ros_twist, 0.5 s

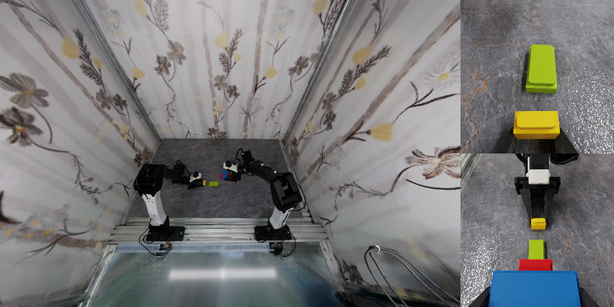R 313 -38 136, -1 86 -50, 100 1 -2, 63. L 315 141 13, 2 -89 -46, -100 -2 2, 30. Camera -127 -53 900, 63 -1 -78, -1 -100 1

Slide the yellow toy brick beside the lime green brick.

right_twist: {linear: {x: 0.000, y: 0.000, z: -0.002}, angular: {x: 0.00, y: 0.00, z: 0.00}}
right_gripper: {position: 0.022}
left_twist: {linear: {x: -0.001, y: -0.001, z: -0.002}, angular: {x: 0.00, y: 0.00, z: -0.01}}
left_gripper: {position: 0.050}
